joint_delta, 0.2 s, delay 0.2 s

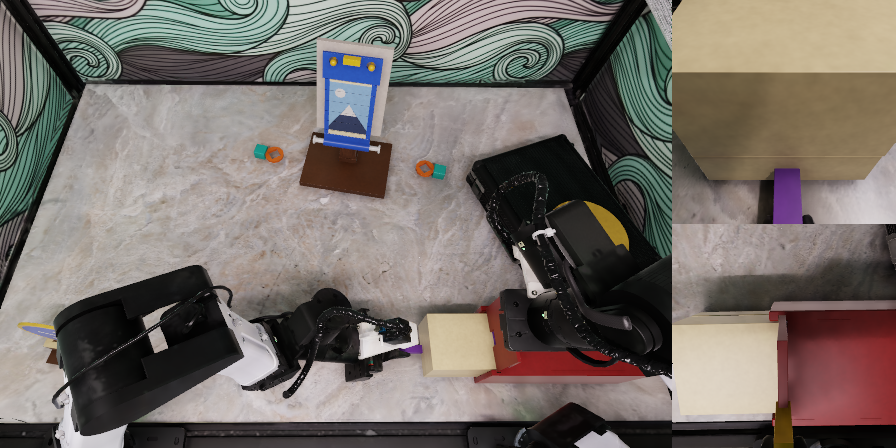R joints 28 56 58 -81 5 28, 150 -244 179, 21 1 -98, 0 -100 -1, 7. L joints -61 120 38 54 26 13, 150 -120 15, 1 -90 -43, -100 -1 0, 12. Camera 11 -5 708, 47 -1 -88, 0 -100 1

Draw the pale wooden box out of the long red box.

R500500500500500500495 L569433377529565544495
